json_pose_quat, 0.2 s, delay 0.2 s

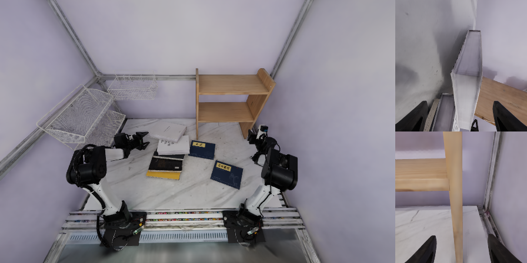R 476 -458 149, 100 0 -8, 0 -100 -1, 60. L 480 292 71, 77 -51 -39, 41 -8 91, 75. Camera -56 -61 795, 63 -1 -77, -1 -100 1
{"right": {"position": [0.476, -0.458, 0.149], "rotation": [0.002, -0.735, 0.005, -0.678], "gripper": 0.060}, "left": {"position": [0.480, 0.292, 0.071], "rotation": [0.506, 0.700, 0.454, 0.220], "gripper": 0.075}}

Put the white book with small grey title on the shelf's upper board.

{"left": {"position": [0.524, 0.274, 0.064], "rotation": [0.492, 0.702, 0.456, 0.241]}}
